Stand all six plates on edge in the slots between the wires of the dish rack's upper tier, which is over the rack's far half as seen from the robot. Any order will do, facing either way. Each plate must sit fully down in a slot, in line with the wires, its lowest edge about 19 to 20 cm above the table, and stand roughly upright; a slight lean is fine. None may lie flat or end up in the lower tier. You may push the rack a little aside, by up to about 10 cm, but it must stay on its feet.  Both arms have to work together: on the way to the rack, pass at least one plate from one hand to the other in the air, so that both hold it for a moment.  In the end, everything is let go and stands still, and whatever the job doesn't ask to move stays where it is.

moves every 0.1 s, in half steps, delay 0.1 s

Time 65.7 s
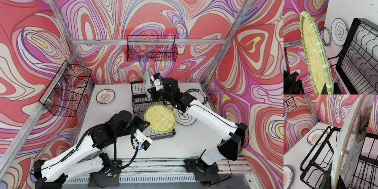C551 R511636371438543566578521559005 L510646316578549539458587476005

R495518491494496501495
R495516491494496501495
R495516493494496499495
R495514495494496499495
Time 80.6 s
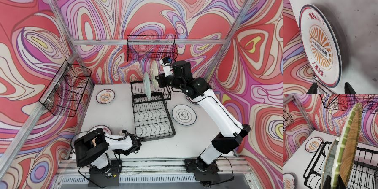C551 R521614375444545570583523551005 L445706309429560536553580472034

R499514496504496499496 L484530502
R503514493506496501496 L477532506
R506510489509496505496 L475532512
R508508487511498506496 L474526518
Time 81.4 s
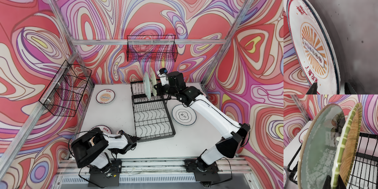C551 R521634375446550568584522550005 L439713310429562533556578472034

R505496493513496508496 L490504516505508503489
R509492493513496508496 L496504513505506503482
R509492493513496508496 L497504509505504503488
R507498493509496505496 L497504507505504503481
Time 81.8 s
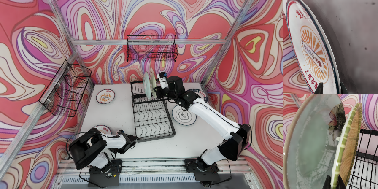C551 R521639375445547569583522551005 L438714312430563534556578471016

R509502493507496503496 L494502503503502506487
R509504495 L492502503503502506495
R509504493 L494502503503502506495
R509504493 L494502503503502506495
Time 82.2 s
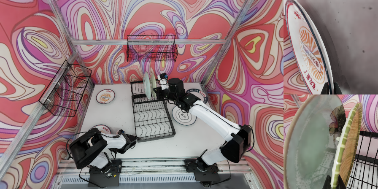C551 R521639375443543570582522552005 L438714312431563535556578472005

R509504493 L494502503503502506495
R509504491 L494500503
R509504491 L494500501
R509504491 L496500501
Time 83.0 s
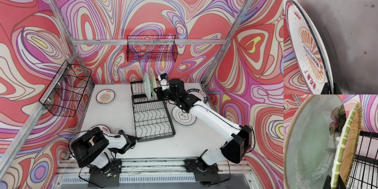C551 R521639375442543570581522554005 L438714312429561536554579472005

R503502495
hold
hold
hold
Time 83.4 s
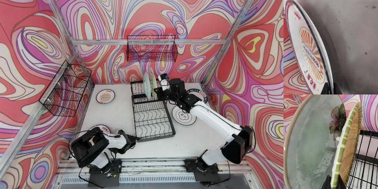C551 R522639374442543569581522554005 L438714312429561536555579473005

R502502500498502498516 L498492500
R502502500498502498516 L498488500501500504495
R502500500500502500513 L498476500503500506495
R500494502 L498464500503500510495
R504488497 L498446502504502514495
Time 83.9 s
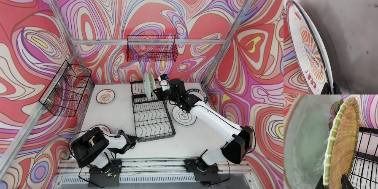C551 R522641374443545569582522553019 L437714312429561536554580474005

R509486491 L499430504506502515495
R517480479 L508412515510502511495
R524482470 L514398526511502506495
R533486461 L529382542516502496495
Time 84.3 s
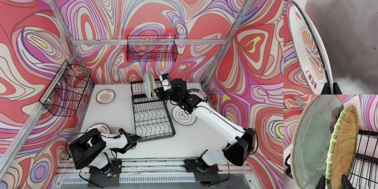C551 R524637372442543570581522554019 L440707313428559537555581477005

R538490456 L534370553519504489495
R550510458500496488516 L542354562522506483495
R561530462503492479516 L544346566521508479495
R574560469511486466508 L549336569524512474495
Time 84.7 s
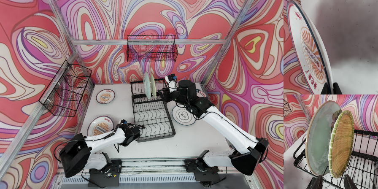C551 R531632365443541571582520554031 L449691321438565543568573488005

R574578471516478459500 L553332571525514468495
R579596472523470450500 L557326570527518464495
R581602476528466447500 L561324570528522459495
R584610477534462442500 L567326569530528455495
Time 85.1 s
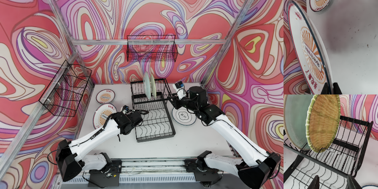C551 R547643360447547571581501559035 L459666333453570555581558495005

R582610480540458441500 L573324568531530453495
R580608480545456439500 L579326569534534454495
R578610482547456438500 L590322575537536452495
R576610480549456438500 L594326577540538454495
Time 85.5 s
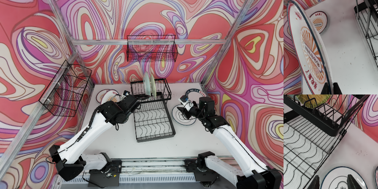C551 R565663356453552571568470567035 L468642341475570566591540491005

R576610480547458436500 L597324578543540451495
R574608479545460437500 L596324576547540452495
R571604477545462437500 L596322573549542450495
R565598474541464437500 L593326569551540450495
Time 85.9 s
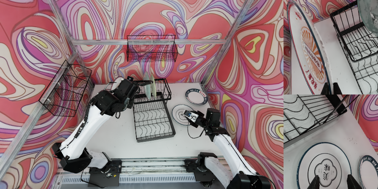C551 R581683352461554575546441566035 L479625350497567574595526481005

R561594473537466438500 L592328563553540448495
R550580472530468443500 L585338556551538448495
R544574473524472448500 L582344550551536446495
R531564477518474457500 L576358545546530443495
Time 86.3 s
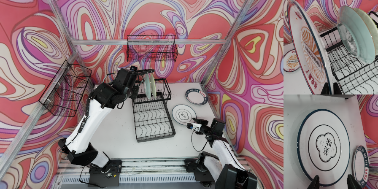C551 R594698347471554579520422560035 L489616358515561578595513471005

R519558479513476464500 L571368540541528439495
R504534487509480476500 L564384537535522436495
R495518493508484487500 L560398535528516433495
R487508496505488495500 L556418534522510434495
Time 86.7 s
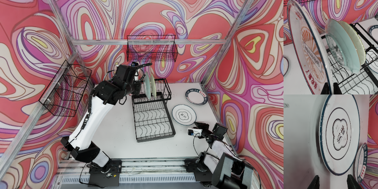C551 R599706344475556579501418558035 L495615362529559576594498466005

R487508494502492502500 L554432534519506437495
R484512490499494504500 L551424533524506444495
R484514490497494507500 L562422521525514452495
R486514490497494507500 L568412508528522457495
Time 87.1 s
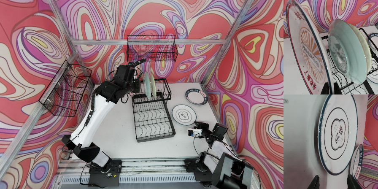C551 R599706344475554580497417555035 L493619367527559576596487476005

R491508495497496505500 L571408503530526459495
R495504497 L571410501530528459495
L571408501530528459495
L573406499529530461495
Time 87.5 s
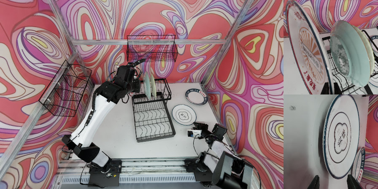C551 R598707343472554579498417556035 L493620368526558577597486479005

L573406499529530461495
L573406499529530461495
L571406499529530461495
L571408499529528461495
L569410500527528464495
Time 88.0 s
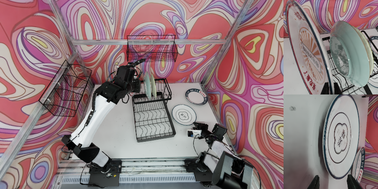C551 R598707343472554579498417556035 L493620368527557577596485478005

L565412500527528466495
L559416501525526468495
L553420500526524470495
L545424501524520472495
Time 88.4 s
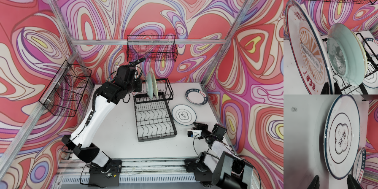C551 R598707343472555579498417556035 L497617368532555577595480474005

L537432503521516477495
L525446506517510481495
L515462508512506488495
L491476518512494498495
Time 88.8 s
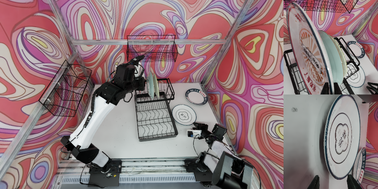C551 R598707343472555579498418557035 L505611365549546574587470461005

L466486529511482506495
L458492531509478509495
L461496526507480509495
L470498519507484509495
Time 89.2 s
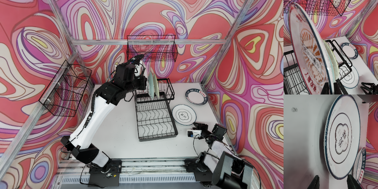C551 R598707343472555579498418557035 L506609366552543574585468459005

L480498513505488507495
L487498508503492506495
L492500503503496504495
L496502501
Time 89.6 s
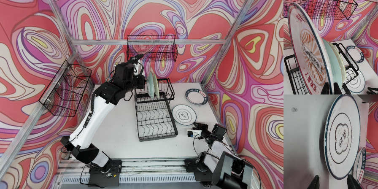C551 R598707343472555579498418557035 L503608368547542578588471463005

L500508500
L502508500
L502508498
R499504504503498495500 L506508499
R499508508505494491500 L508508501
R498518514506490485500 L516506502496502499495
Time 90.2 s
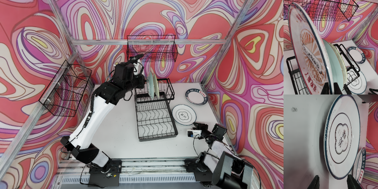C551 R598707343472554579498417556035 L503608368546541579589472463005

R495524519509488478500 L523506505495502497495
R492526526509488478500 L527504508493502495495
R493520533513490478500 L533504507493502495495
R498504543515494480500 L531500503495502493495
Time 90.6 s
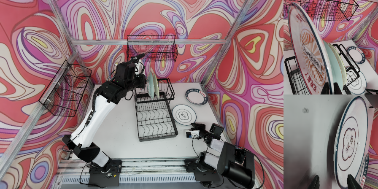C551 R596712345470557576490418557035 L505608369546542578589472463005

R499498545514498484500 L524502498493502495495
R500492542512500488500 L514502498495500495495
R502494540509504493500 L510500499495500497495
R505496532505506495489 L508502497495500497495
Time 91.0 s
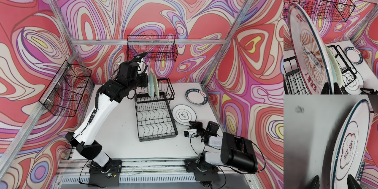C551 R594714350470555577482417552035 L507608370547542578588471462005

R506500525504506497489 L508502497
R507502517504506497482 L508504497
R508500515506504499488 L508504497
R508498511506504499481 L508504497
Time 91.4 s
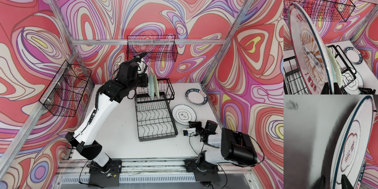C551 R594715351471556577482417553016 L508608370548542578588470462005

R507496509506504499487 L504504497
R505496507506502499495 L502504498
R503498506504502499495 L500504498
R503498504504502499495
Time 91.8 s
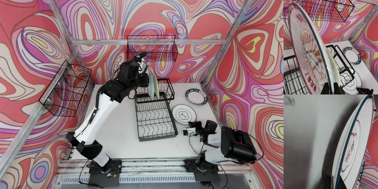C551 R594715352471555578481417552006 L508608370548542577587468463005

R503498504
R503498504
R503498504
hold
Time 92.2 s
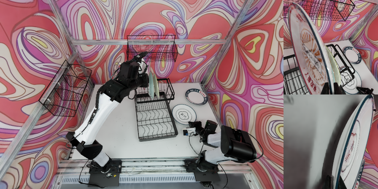C551 R594715352471555579481416551006 L508608369548542577587468463005

hold
hold
hold
hold
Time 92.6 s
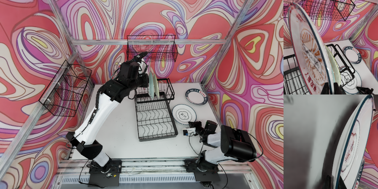C551 R594715353472554579481416551006 L508608369548542577587468463005

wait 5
L502504502
L506508501
L508518501
L509528503500502500495
L505542503
L498544502
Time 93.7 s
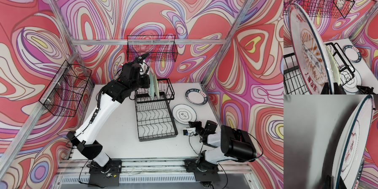C551 R594715353472554579482416551006 L510612370548544576587469463005

L493536497505500495495
L491520493511500492495
L489510494513500490495
L491506495514500488495
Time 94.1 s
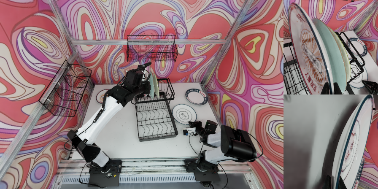C551 R594715353472554579482416551006 L511625370546550573588470464005

L490506498515500490495
L489510496513500490495
L489510496511502490495
L491514495509502493495
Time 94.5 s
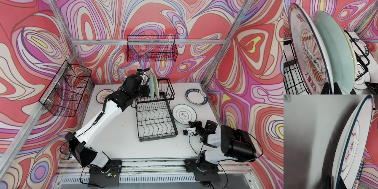C551 R594715353472554579482416551006 L510630370546547575588471464005

L495510495507502493495
L495508493505504493495
L495506493505502493495
L495504491503502493495
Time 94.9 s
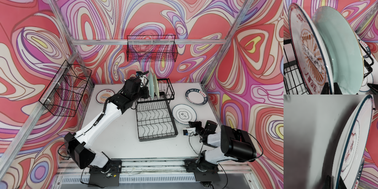C551 R594715353472554579482416551006 L509633371546545576588471464005

L499502490501504494495
L497502490501502496495
L497502490
L497502490501504496495
L495502493
